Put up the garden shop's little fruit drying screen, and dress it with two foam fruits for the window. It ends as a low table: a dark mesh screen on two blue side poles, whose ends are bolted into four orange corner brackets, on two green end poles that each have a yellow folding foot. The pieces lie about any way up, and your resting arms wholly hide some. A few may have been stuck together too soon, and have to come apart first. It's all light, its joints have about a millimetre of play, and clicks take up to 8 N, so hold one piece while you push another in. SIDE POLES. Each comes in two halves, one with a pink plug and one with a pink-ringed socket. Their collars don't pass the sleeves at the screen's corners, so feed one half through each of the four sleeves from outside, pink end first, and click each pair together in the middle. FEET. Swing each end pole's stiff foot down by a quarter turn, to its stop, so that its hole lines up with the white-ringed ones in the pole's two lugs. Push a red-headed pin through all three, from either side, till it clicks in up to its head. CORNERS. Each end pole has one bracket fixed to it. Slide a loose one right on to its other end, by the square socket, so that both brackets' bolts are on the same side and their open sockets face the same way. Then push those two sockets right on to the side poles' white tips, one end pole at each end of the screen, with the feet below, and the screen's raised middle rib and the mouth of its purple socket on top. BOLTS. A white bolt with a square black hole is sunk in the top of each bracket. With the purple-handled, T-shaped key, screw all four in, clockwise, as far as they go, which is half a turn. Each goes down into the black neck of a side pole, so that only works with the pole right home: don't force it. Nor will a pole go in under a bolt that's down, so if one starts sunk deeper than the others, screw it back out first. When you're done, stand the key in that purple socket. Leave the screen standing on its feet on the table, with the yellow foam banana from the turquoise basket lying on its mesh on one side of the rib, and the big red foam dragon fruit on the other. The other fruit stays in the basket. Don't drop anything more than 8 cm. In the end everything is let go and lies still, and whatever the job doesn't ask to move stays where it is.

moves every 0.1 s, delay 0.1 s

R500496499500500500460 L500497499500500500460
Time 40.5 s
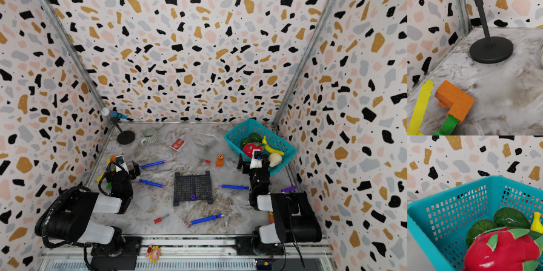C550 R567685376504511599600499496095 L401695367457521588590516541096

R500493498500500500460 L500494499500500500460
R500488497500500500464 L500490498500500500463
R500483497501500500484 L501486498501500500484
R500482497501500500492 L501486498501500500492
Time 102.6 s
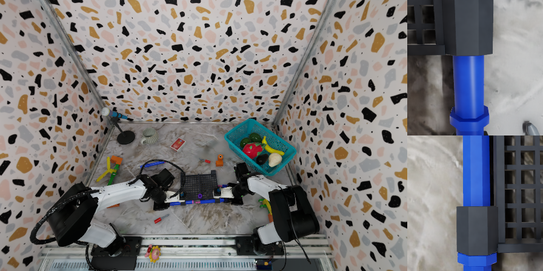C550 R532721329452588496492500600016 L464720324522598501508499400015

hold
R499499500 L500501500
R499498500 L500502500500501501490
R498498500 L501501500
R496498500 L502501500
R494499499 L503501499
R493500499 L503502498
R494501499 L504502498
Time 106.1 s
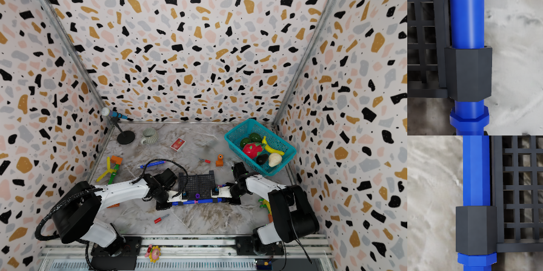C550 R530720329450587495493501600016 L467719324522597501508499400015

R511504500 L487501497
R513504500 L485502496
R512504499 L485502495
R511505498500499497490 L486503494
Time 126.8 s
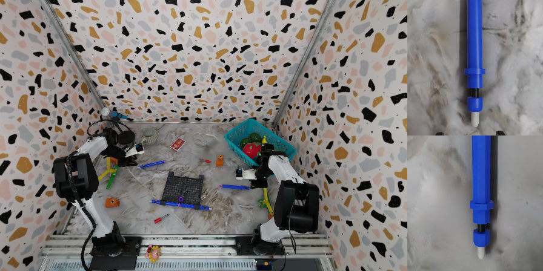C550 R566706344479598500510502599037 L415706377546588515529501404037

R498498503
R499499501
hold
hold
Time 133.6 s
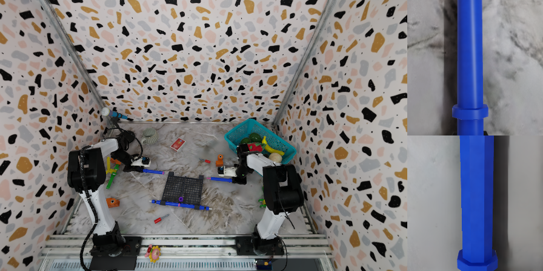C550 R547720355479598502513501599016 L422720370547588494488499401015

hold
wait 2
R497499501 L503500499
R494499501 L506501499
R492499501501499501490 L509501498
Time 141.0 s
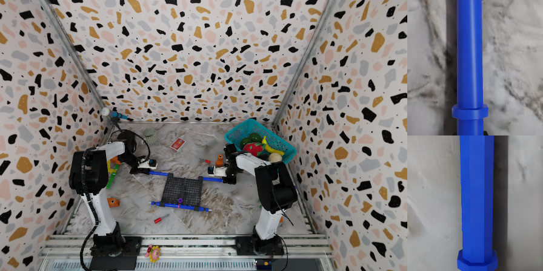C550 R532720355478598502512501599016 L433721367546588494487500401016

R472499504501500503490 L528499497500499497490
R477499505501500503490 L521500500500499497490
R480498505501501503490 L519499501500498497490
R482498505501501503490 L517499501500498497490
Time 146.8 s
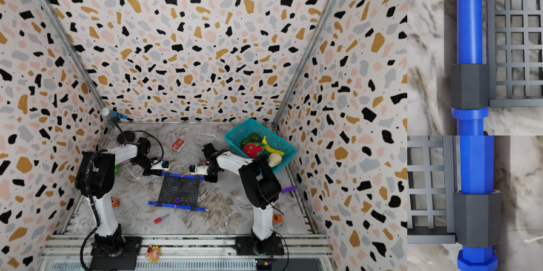C550 R510720358475597503512500599016 L448720365549587494488499401016

R483494500500498506490 L512496497499501495490
R481493500501498507490 L514495495499502494490
R481493500501498507490 L514495495499502494490
R479492499501497509490 L517494495499502493490
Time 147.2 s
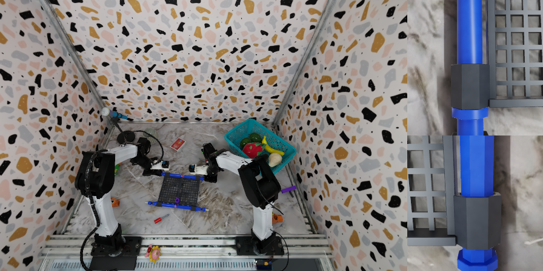C550 R510720357475597503512500599016 L448720365549587494488499401016

R477490500501497510490 L519493494499503491490
R477490500501497510490 L520493494499503491490
R481491499500497509490 L518494495499502492490
R481491499500497509490 L517494495499502492490
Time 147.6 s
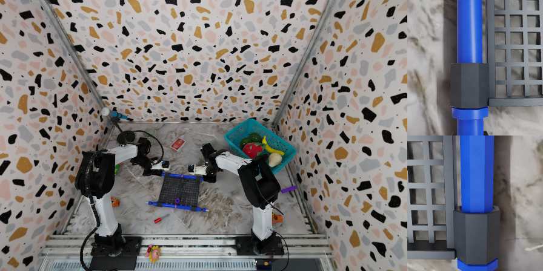C550 R509720357475597503512500599016 L449720365549587493488499401016

R481491499500497509490 L517494495499502492490
R481491499500497509490 L517494495499502492490
R481491499500497508490 L518494495499502492490
R481491499500497508490 L517494495499502492490
R481491499500497508490 L517494495499502493490
R481492500500497509490 L517494495499502493490
R481492500500497509490 L517494495499502493490
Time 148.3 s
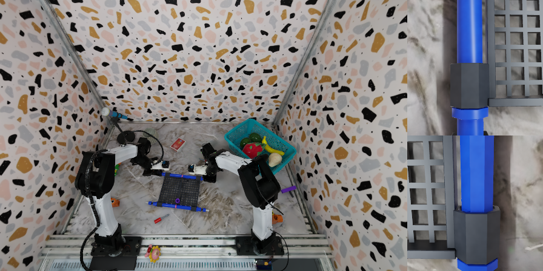C550 R509720358475597503512500599016 L449720365549587494488499401016

R487495500500498506490 L511496497499501495490
R492497501500499504490 L507498498500501497490
R495498501500499503490 L504499499500500499490
R498500501500500501490 L501500500
R501501501 L498501501500500501490
R502502501500500500490 L497501501
R505503502500501499490 L495502502501499503490
R508504502500501497490 L492503503501499504490
R510505502500502496490 L490504503501498505490
R510505502500502497490 L490504503501498505490
R510504501500502496490 L490504502501498504490
R510504501500502496490 L491504502501498504490
R510504501500502496490 L491504502501499504490
R510504501500502497490 L492504502501499504490
R510504501500502497490 L491504502501499504490
R510504501500502497490 L492504501500499504490
R508504499500501497490 L492504500500499504490
R508504498499501497490 L493504499499499504490
R507504498499501497490 L493504499499499504490
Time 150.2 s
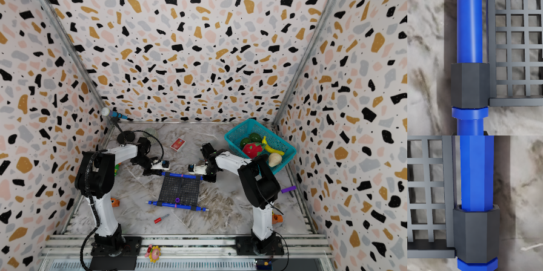C550 R509720358475597504512499599016 L449720366549587495488501401016

R507504497499501497490 L494504498499499503490
R507504497499501497490 L495503499
R507504496498501497490 L495503499
R507503497498501497490 L495503499
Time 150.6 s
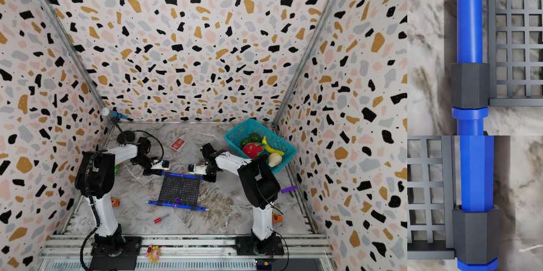C550 R509720359475597505512498599016 L448720366549587495488501401016

R507502497498501497490 L495503499
R506502497498501498516 L496503499499500502516
R506502496498501498516 L496503499499500502516
R505502496498501498513 L497502498499500501513
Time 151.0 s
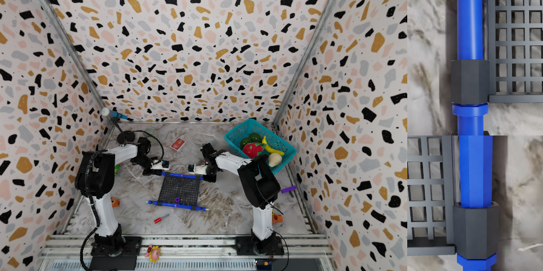C550 R512721358479598504514499599030 L444722367543590497490501401030

R497500499 L507498496498501496500
R492498501501498503500 L512497495498502495500
R492498501501499503500 L512497495498502494500
R491489503502498504500 L510489498499501493500
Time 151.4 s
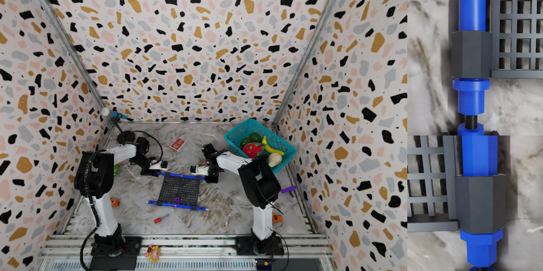C550 R513722357480598503514500599031 L444722366542591496490500400030

R490480505503498506500 L508481500500501492500
R493470504503498505500 L501474502501501494500
R496460503504498505500 L495466505503501495500
R511451504504504505500 L483457505503495498522
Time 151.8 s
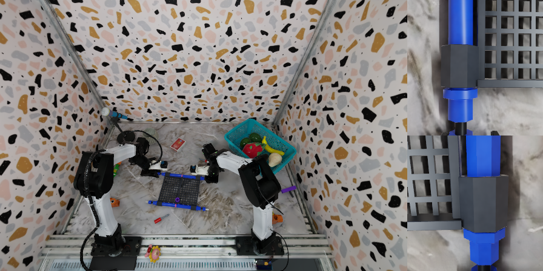C550 R513717357479598503514500599031 L444717365546589494491498400035

R525447504503509504500 L472452501501489500522
R549452504502520503500 L457453487497473505512
R565458502501528502500 L446457476494459508500
R575466493500535502500 L440466463491449511500
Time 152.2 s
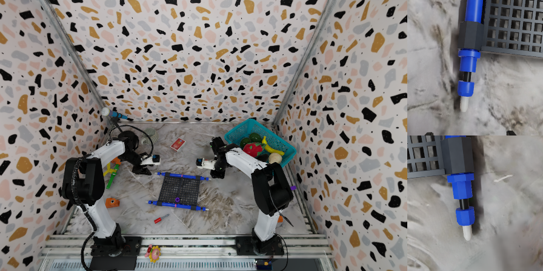C550 R525705360478597510530497595031 L433704363545589504511499401051

R579474483498537501500 L439477456489443511500
R577479474497540501500 L443487454489440510500
R575482470498541500500 L446493453490438509500
R571485462498543500500 L451497453492438508500
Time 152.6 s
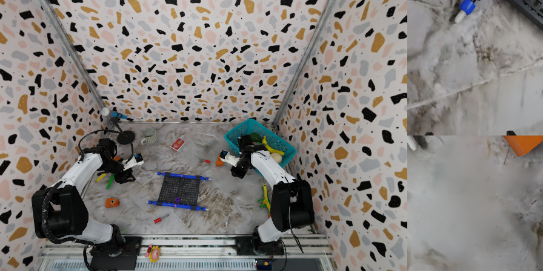C550 R552699355482597516566500575031 L416697347530594517564493423051

R569487456499545500500 L453500454494437508500
R563491449499547500500 L458505454495437507500
R558494444499548500500 L460508454497438506500
R544498448498543500500 L467509461498445505500
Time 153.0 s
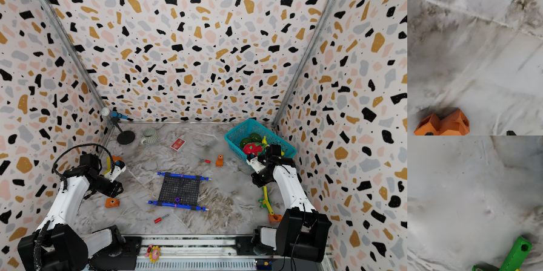C550 R577695338493597523596500528031 L404697328509596526598496481051

R533500454498537501500 L471509468499453505500
R517501472499523501500 L480506483499469504500
R507501486499512500500 L486504493499481503500
R502500497500505500500 L490501500500490503500
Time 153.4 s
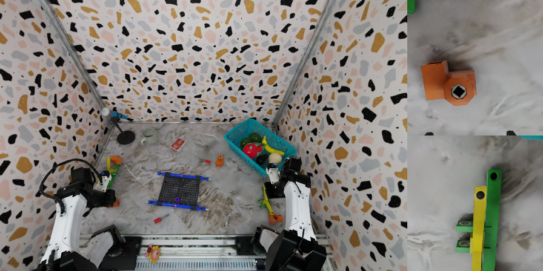C550 R583696329498598522600501504031 L400699322499596526599498511051

R501499500500503499500 L491500502500494503500
L492501502500496503500
L492501502500497503500
L493500503501498503500
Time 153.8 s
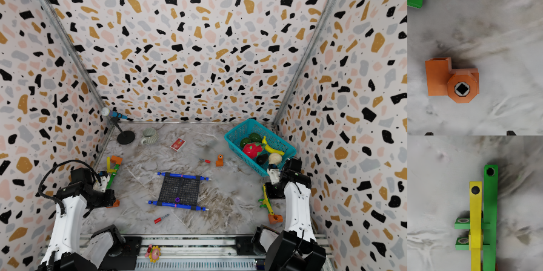C550 R583696329499598522600501501031 L399699321498597526599498514051

L495500503501498503500
L496500503
L498500503
L500499502
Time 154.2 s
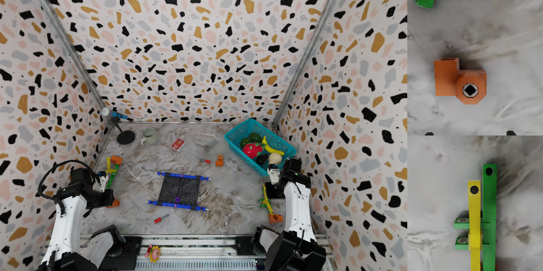C550 R583696329499598522600500501031 L398699322495596527599501516051

hold
hold
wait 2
R500510502 L500510503
R500520505 L500520505
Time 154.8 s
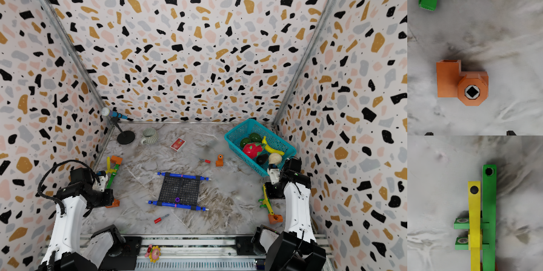C550 R583697329499598521600500501031 L397700322495596527599501517051

R500527507 L500527506500501499500
R502526509 L499526507
R503520511503500499500 L498518510
R504516511503500499500 L497514511503501501500
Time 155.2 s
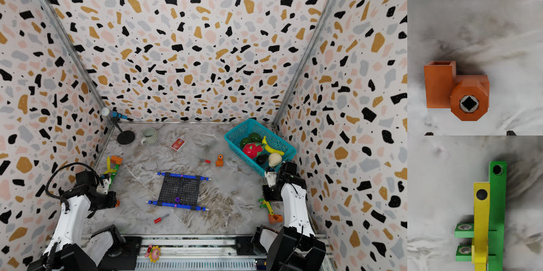C550 R583705329499598520600501502031 L398709322496597523599500516051

R504514510503500499500 L498511510503501501500
R503513509 L499510508
R502512508 L499509507
R502509507 L499507505
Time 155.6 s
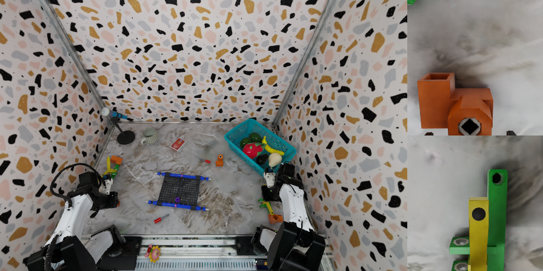C550 R583708330499598522600500502031 L397712324496597525599500516051

R502509506 L500507505
R502510505 L500507505
R501511505 L500509504
R501508504 L500506503
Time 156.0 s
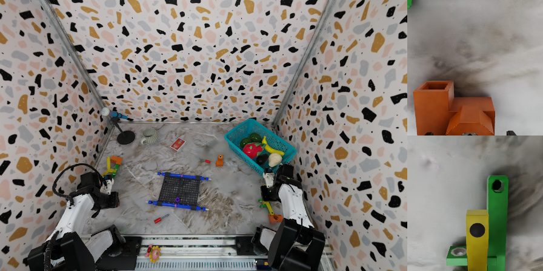C550 R583710331499598522600500502031 L397715325496597525599500516051

R501505504 L500503503
R501503503 L501501502
R501503502
R500503501
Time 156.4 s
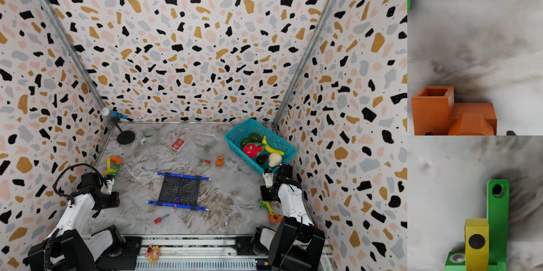C550 R583711332500597523600500502031 L397715326496596526599500516051

R500503501
R500503501
hold
hold
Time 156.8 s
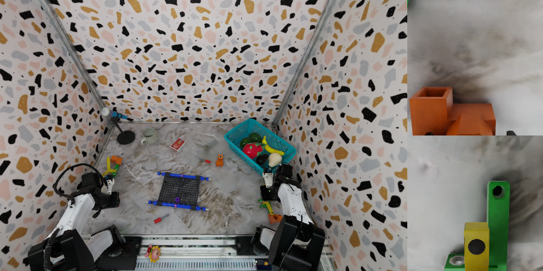C550 R583712332499597523600500502031 L397715325496597526599500516051

hold
hold
R500500499500500500469 L500500500500500500467
R500500499500500500469 L500500500500500500467
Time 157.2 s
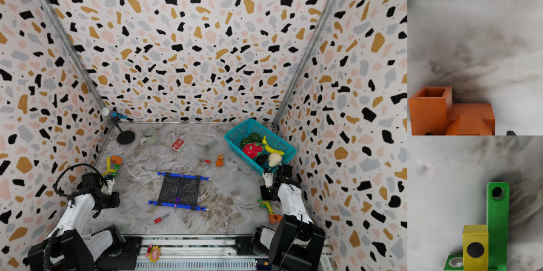C550 R583712333499597523600500502012 L397716325496597526599500516037

R500500499500500500488 L500500500500500500481
R500500499500500500491 L500500500500500500489
R500500499500500500491 L500500500500500500489
R500500499500500500491 L500500500500500500489
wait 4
R500492500 L500494501
R501484501 L500488502
R499475504501498500491 L502482503501501499490
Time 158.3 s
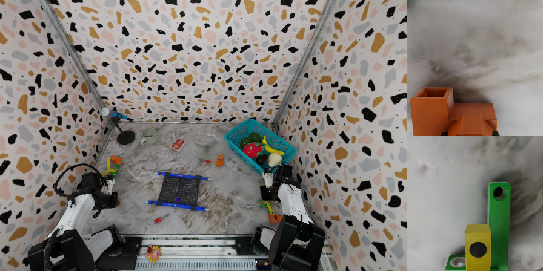C550 R583711331499598521600501502010 L397715325496597525599500515030

R499466509503495499491 L503475504
R491459521508485498491 L507471509503503498490
R481458529510474497491 L512470512503505496490
R466457539513460496491 L526471516503509492490
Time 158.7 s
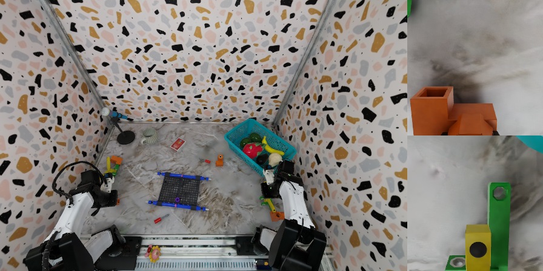C550 R581703336499597525599498512010 L399710327497596526599500513030

R457456547517451496491 L537472519503512489490
R447457549519445495491 L550474520503516485490
R441459549521443495491 L557474520502517482490
R435463546524442495491 L563475517501518480490
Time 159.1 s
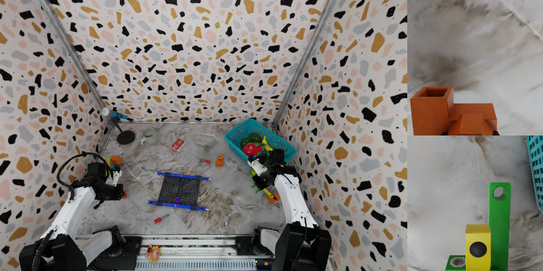C550 R563692348484592535576488564010 L414703334514595527599487493030

R432465545527443495491 L566474515500518479490
R427470541530443496491 L568474509499518479490
R423473539532443496491 L568474504498518479490
R418478533535443498491 L569474498497518479490
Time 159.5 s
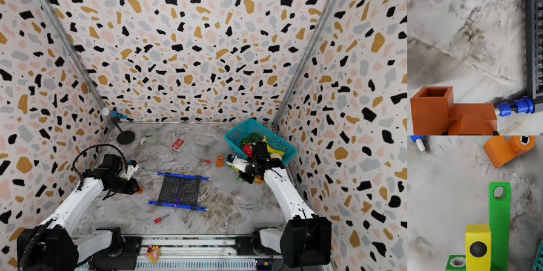C550 R541689355466586538528471591010 L434699336535592519592470473030

R414481529537443499491 L569473495495518480490
R411487519539444501491 L568472490494517480490
R410495509539444502491 L568471487493517480490
R413498497539446504491 L564472484492516481490
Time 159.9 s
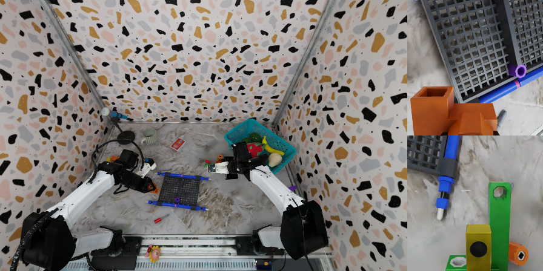C550 R516693355445577534476447582010 L454694333551586504579455458030

R414495492540448506491 L561472484491516482490
R431488493536458508491 L547476492493511486490
R447482497531468509491 L535479500496507489490
R461479501526477510491 L525482506498503491490
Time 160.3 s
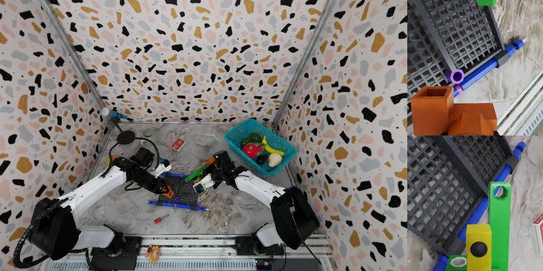C550 R498697348431568525450431552010 L467691330558581492570445454030

R466480501522480509491 L522483509499502492490
R473482501517485508491 L517484508500502493490
R479482503512490507491 L513485506500502493490
R486482505510494507491 L509485503501502494490
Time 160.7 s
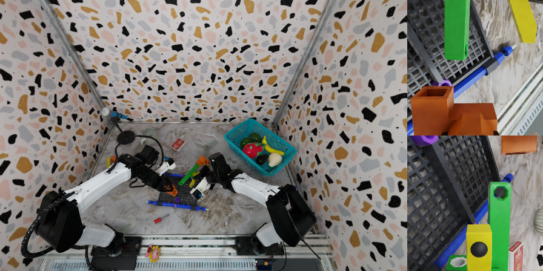C550 R494697347427564524447425539010 L470691332559580491569444454030

R487482506508495507491 L508486503501502494490
R488483506507496507491 L508486503501502494490
R488483506507496506491 L508486503501502494490
R490485505506496505491 L507488502501501495490
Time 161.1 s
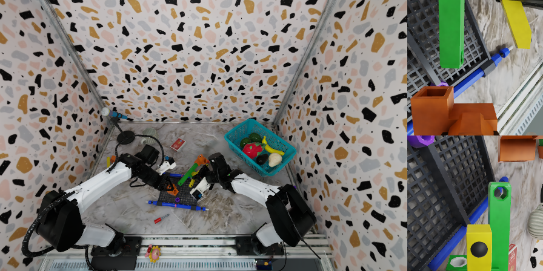C550 R492695347425561524448422536010 L471688332562578491567442453030

R492488504505497504491 L504494500500501497490
R494490504503499503491 L501498499
R496492504502500502491 L500499500
R498494503
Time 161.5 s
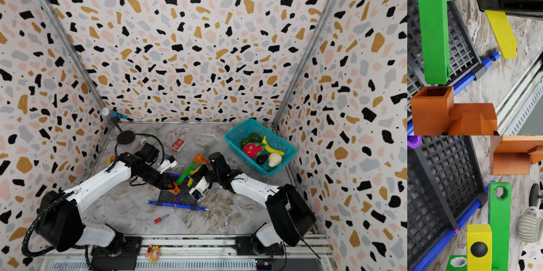C550 R491694348423559524449420532010 L472687332563577490565440453030

R499496503
R500498502
hold
hold
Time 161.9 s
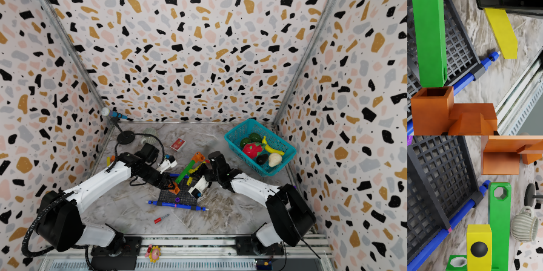C550 R490692348422558525450419531010 L472687332563577490565440453030

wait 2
L501499501
L502497502499498500490
L502497503
L502499503
L502501503
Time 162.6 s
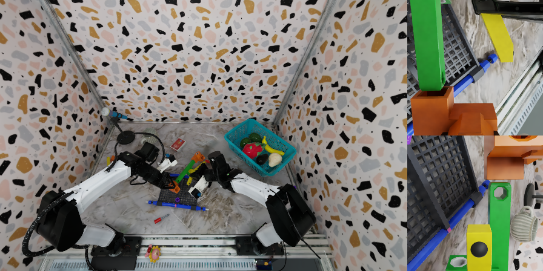C550 R490692348422558525450419531010 L473686333564576491565441452030

L502501503
L503501504
L504500505
L504500505
